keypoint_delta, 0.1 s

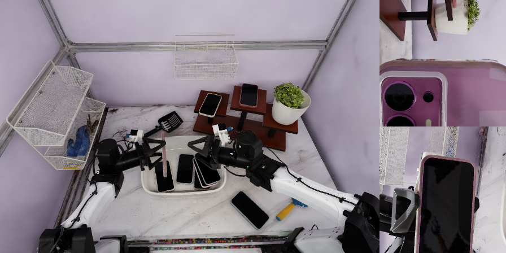R 17 606 392, -93 19 32, 25 96 14, 88. L -102 636 415, 90 10 41, 11 -99 -2, 77. Camera 878, 0 77 64, 100 0 0

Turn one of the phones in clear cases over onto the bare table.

R497533524492603479573574474 L482504485482571544438531544
